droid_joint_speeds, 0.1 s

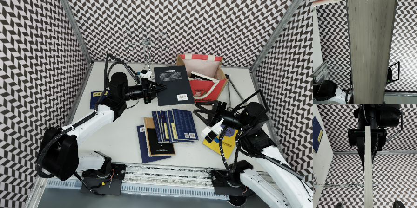R joints 22 39 32 8 -49 -91, 186 -93 314, 33 94 0, 0 0 100, 45. L joints -23 71 45 26 52 -89, 277 41 313, 25 -97 -1, 1 -1 100, 10. Camera -170 45 867, 55 3 -83, 6 -100 0

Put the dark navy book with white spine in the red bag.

[0.01, -0.01, 0.00, -0.01, 0.01, 0.00, 0.51, -0.01, 0.00, 0.01, 0.00, -0.01, 0.00, 1.00]
